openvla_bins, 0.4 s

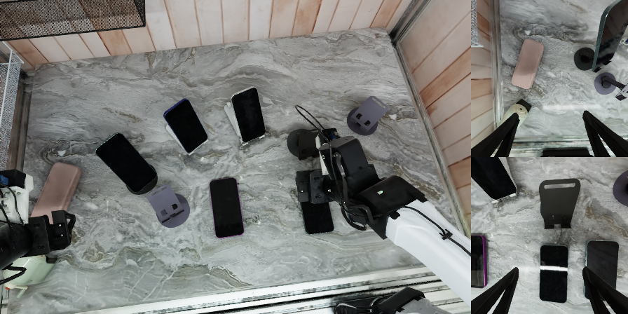R 192 50 700, -12 -8 99, 99 -11 11, 93. L -370 130 590, -5 -9 99, 99 -12 4, 93. Camera 771, -1 -33 -94

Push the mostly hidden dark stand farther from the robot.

131 113 138 164 129 130 255 128 128 128 128 128 128 255
